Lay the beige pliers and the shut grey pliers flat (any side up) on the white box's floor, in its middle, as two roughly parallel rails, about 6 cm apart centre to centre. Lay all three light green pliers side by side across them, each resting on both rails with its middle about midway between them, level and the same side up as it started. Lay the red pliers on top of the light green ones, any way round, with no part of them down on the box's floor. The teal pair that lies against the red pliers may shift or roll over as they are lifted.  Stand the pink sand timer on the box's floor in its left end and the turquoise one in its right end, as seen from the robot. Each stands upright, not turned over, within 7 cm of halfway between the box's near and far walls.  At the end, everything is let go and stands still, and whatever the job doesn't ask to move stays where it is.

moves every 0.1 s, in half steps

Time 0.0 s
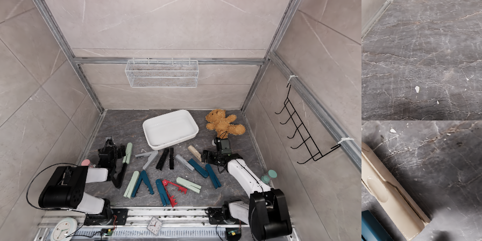C550 R543707349476585546595530494092 L397707367469543585595512529092

R497500503501494499460
R494502503504486496460
R487502507509474492478
R483502511513464491500
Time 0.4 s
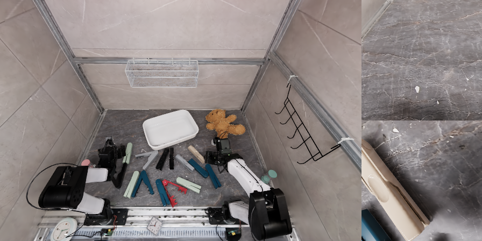C550 R543707349475585546596528500052 L397707367469543585595512529092

R480504510516456488500 L510490493493502498500
R475506512519452488500 L519480485485506495500
R474504510520450487500 L536476478475512490500
R473504512522448488500 L551478472465516486500
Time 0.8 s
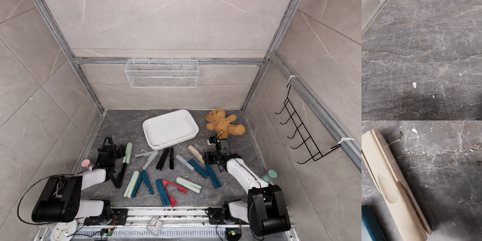C550 R540708351471583547595521522052 L400702365472548583596512525092

R471502513522448488500 L560506462454520482465
R470502511522448488500 L562534449446520482465
R476500509517460492500 L544542454454514485481
R476500506517464492500 L540538455458514487500
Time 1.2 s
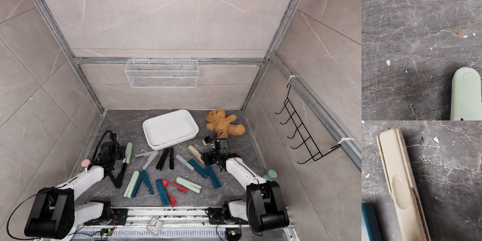C550 R538708352466581548590513542052 L408704360484566574599510513057

R477500505516468494500 L537524463467512487500
R477502505514468495500 L538510471472514487500
R479502503512474495500 L533500480481510488500
R480500502510476496500 L528498483485508489500
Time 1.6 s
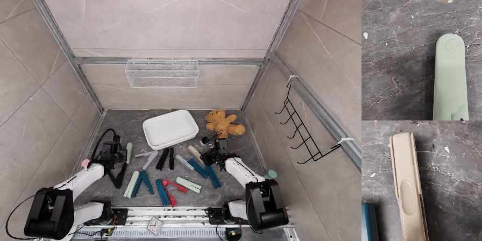C550 R536709353464580548585507552052 L412707356490576565600507507057

R482500501509480498500 L525496486488508490500
R484502501507480499500 L525494488489508491500
R483504499507482499500 L523492493491508490500
R483504499507482499500 L524490494492508491500
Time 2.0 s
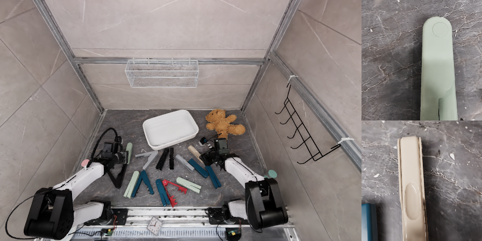C550 R535709354462579549581502559052 L415709353496581559600503502057

R485502498507484499500 L523492493492508491500
R486500499506486500500 L519492497493504493500
R487500498503488500500 L513490499496502496500
R487502498501492501500 L508488503
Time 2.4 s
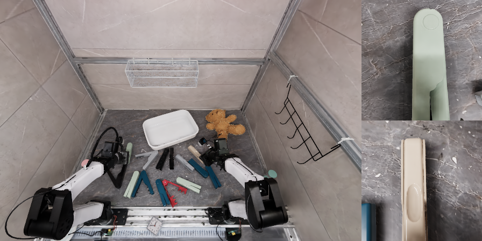C550 R535709354461578549579500562052 L416709352499583556600501500057

R489502497500492503500 L507490505
R489500497500494503500 L505490506
R489500497 L507490507
R493500498 L505490506
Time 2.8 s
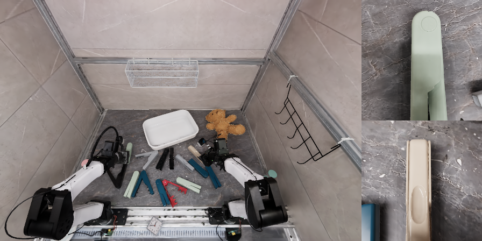C550 R534709353460578548577500564052 L417708353499583556600501500057

R496500498 L503496503
hold
hold
hold
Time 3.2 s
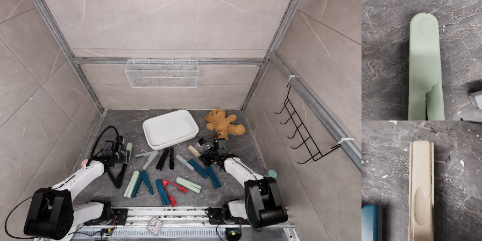C550 R533709353459578548577501564052 L417707353500583556600500500057

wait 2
R490512512
R479526525
R470542536
R470544547
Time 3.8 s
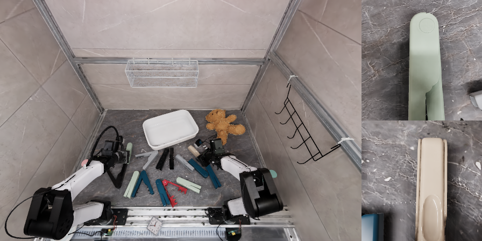C550 R529715355458579544575503566052 L417708353500583556600500500057

R475536553507506502500
R476528557510508502500
R485506549511508500500
R493494536508508500500
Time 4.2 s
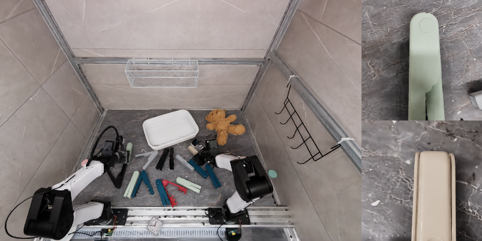C550 R526721359457578545575502567052 L417708353500583556600500500057

R502492520504508499500
R504492516503508500500
R504492516504506499500
R502492514504506499500
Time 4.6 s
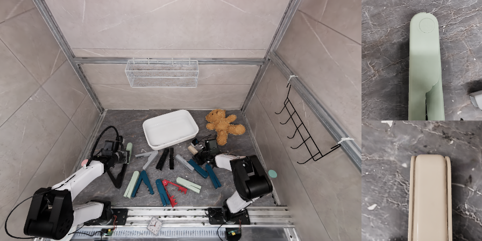C550 R526721360458578547576501565052 L417708353500583556600500500057

R501494513
R500494511
R500494508501502501463
R501498504500500500463
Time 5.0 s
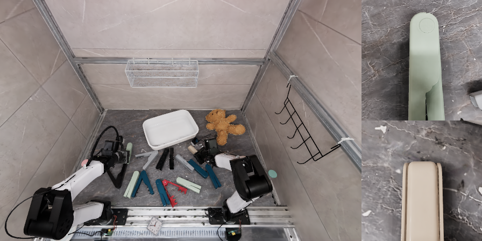C550 R526720362459577548577500564031 L417708353500583556600500500057

R501500501500500500480
R501502499500500500490
R500500500500500500490
R501500499500500500490
R501480499
R501458499
R501426499
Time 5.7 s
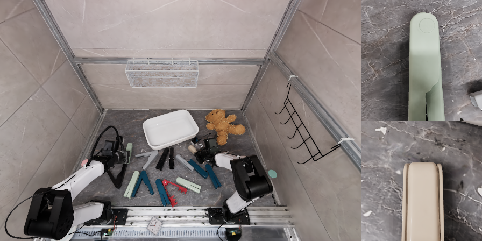C550 R526719362460578548577501564026 L417708353500583556600500500057

R500398500
R502386496
R503390489
R507436480492500497490
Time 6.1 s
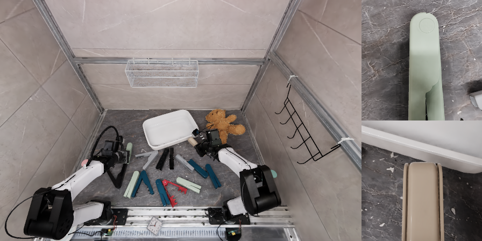C550 R525702365458575552577499564026 L417708353500583556600500500057

R508474476489500497490
R508504473489500497490
R507506478492500497490
R505500487
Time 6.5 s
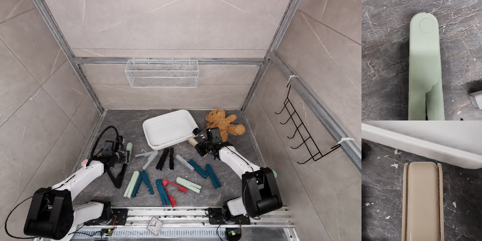C550 R525699363459577548577501564026 L417708353500583556600500500057

R503496489
R503494492
R502494496
R500496497
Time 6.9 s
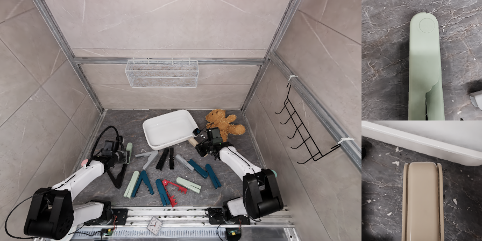C550 R526698362460578548577501564026 L417708353500583556600500500057

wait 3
R488496514
R476492530
R458484552
R447482573
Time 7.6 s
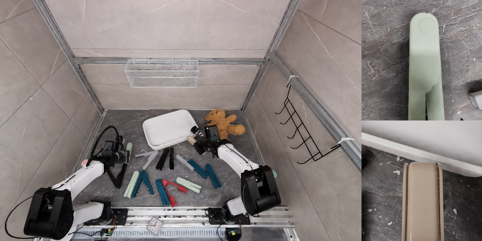C550 R522696367459577548576500565026 L417708353500583556600500500057

R449486571
R450492570
R449496569
R450500567
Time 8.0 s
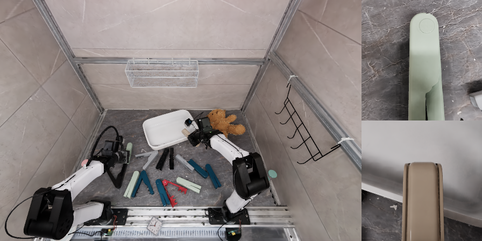C550 R514694378459577549576499565026 L417707353500583556600500500057

R447506570
R447510570
R449514569
R448520567
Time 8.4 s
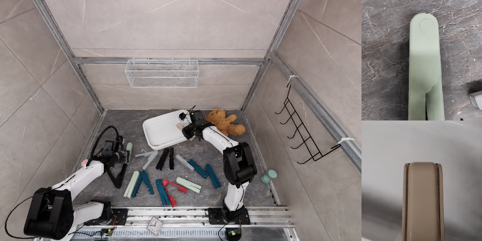C550 R507694387459577549576499565026 L417707353500583556600500500057

R448524567
R450526564
R449534566
R448540564
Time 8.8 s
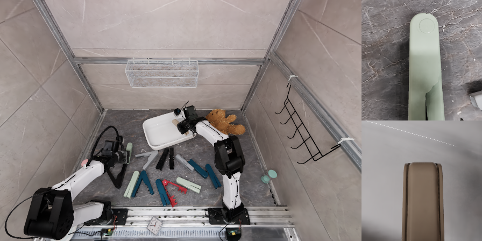C550 R498696399459577549576499565026 L417707353500583556600500500057

R451542562
R452556557
R457566553
R461568549
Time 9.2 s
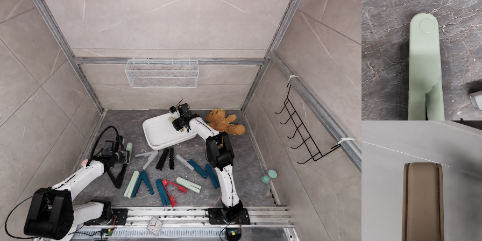C550 R491702408459577549576499564026 L417707353500583556600500500057

R472584534
R481594520
R487574515
R490570512
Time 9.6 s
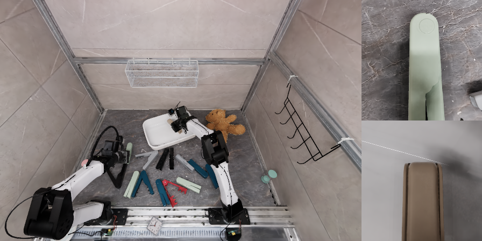C550 R489711411460578548577500564026 L417707353500583556600500500057

R491570508
R491562505
R493552504
R493542504
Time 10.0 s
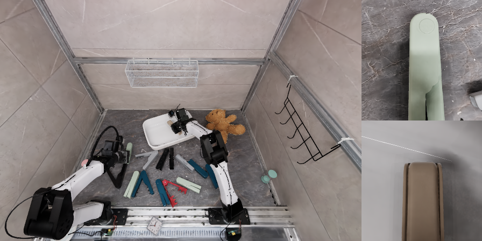C550 R488715412460578548577500564026 L417707353500583556600500500057

R493534504
R493534501
R493536501
R496534498
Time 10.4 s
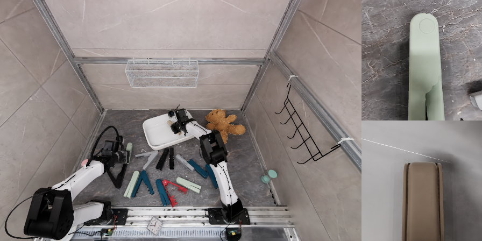C550 R488716412459577549577500564026 L417707353500583556600500500057

R499524499
R500510500500500500514
R500498503501500501512
R501498501500500500509
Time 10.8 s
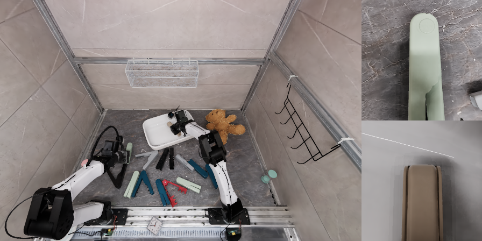C550 R487719412460577549577500564038 L417707353500583556600500500057

hold
R503478497
R503456497
R504424496
R504390499
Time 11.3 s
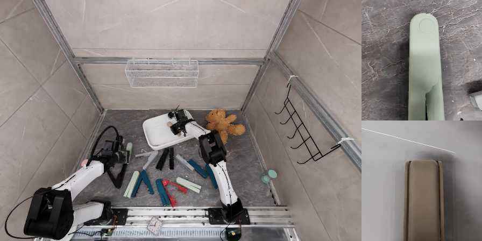C550 R488719411461579547577501564038 L417707353500583556600500500057

R515368478
R527354456
R537364434506498503500
R539386424506496503500
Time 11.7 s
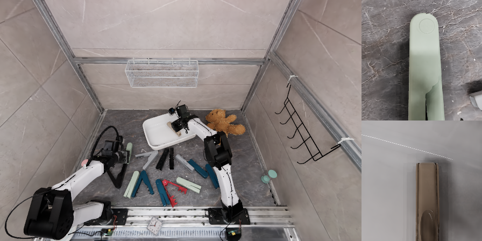C550 R491703405460579547577501564038 L417707353500583556600500500057

R536420424
R535450422501494501500
R532464419501492501500
R530464421506492503500
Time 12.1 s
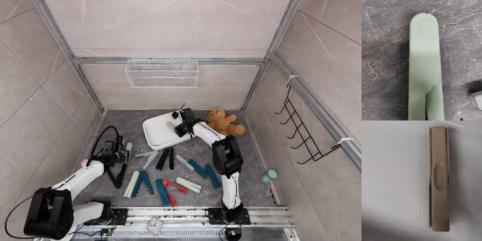C550 R497700391461581544576502564038 L417707353500583556600500500057

R526458425510492505514
R523458427512490508514
R520462430512490508508
R519470426512490508500
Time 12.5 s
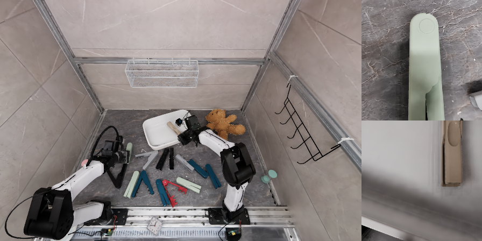C550 R503700378461581543576502566051 L417707353500583556600500500057

R519474426511490506500
R519474426511488506500
R519474429511488506500
R519476426511490506500
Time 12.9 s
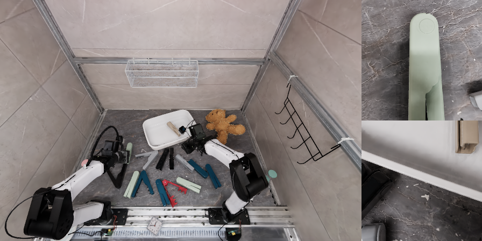C550 R507701367459581543574502567051 L417707353500583556600500500057

R519480426511490506500
R519484423510490505500
R520486424510490505500
R522488426508490506500
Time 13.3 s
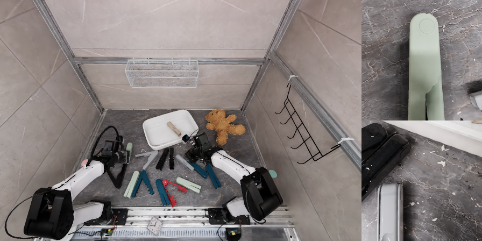C550 R513703352458580543572501569051 L417707353500583556600500500057

R519492431507490505500
R514496438507490505500
R508500447506490503500
R505500455506492503500
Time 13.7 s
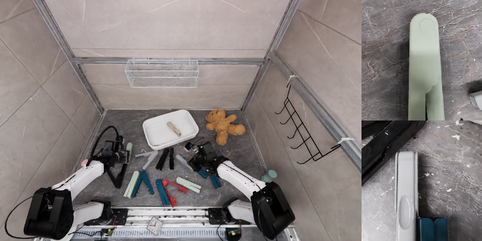C550 R516705342456579542570501571051 L417707353500583556600500500057

R497502476506492503500
R491504490506494503500
R487504501506496503500
R486506502506496503500
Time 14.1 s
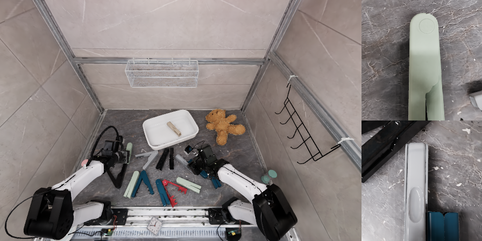C550 R515707340455579542569501573051 L417707353500583556600500500057

R490508504506498503500
R493508504
R491508505
R491504505
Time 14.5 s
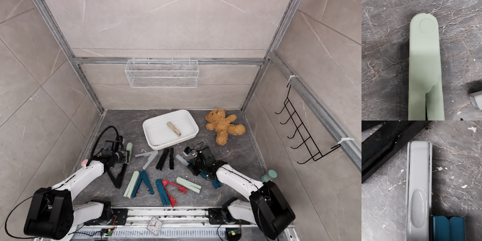C550 R514709340454579542568501573051 L417707353500583556600500500057

R493500504
R497494503
R497492503
R499494501
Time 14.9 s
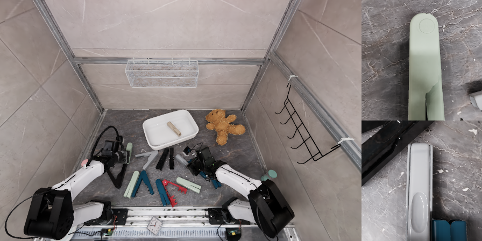C550 R513710340454578543568500573051 L417707353500583556600500500057

R500494500
R500494500
R500496500
R500494500
R500494500
R500494500
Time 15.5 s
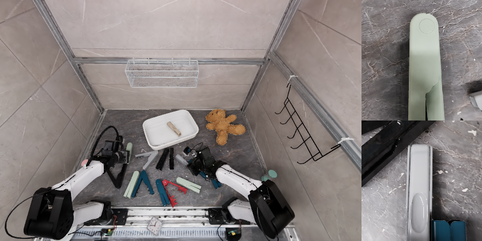C550 R513709340454577543568500573051 L417707353500583556600500500057

hold
hold
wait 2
R481510512499500499495
R464518525499500499495
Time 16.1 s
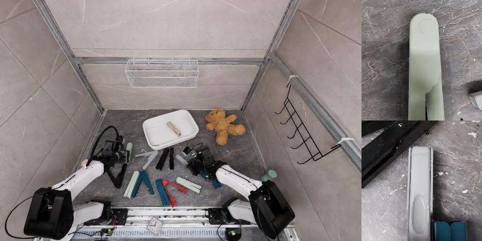C550 R512710340454578543568500573048 L417707353500583556600500500057

R449524539
R442514553503504503500
R455494549508506506500
R471486537508506506500
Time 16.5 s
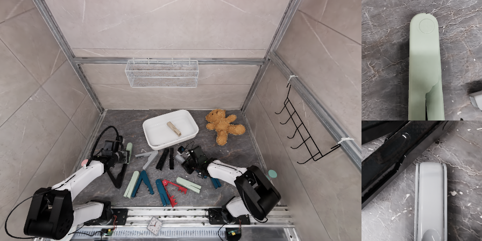C550 R506715344455579541568500573047 L417707353500583556600500500057

R488488522504504504500
R491488519
R491490517
R491490517
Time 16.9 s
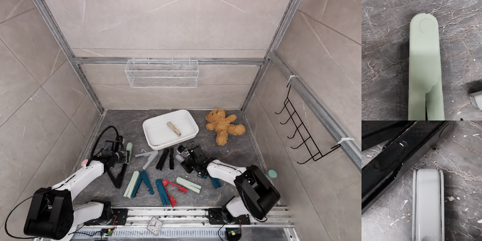C550 R505714345455578543569500573047 L417707353500583556600500500057

R492492512
R497496508
R493510510
R488520514
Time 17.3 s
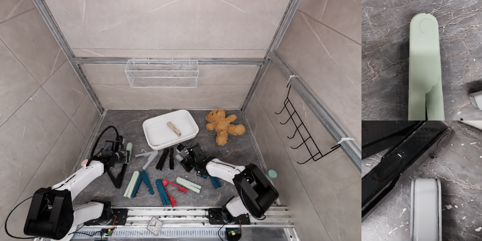C550 R504714347454578543569500572047 L417707353500583556600500500057

R482530516
R479528519
R478524520
R476520522
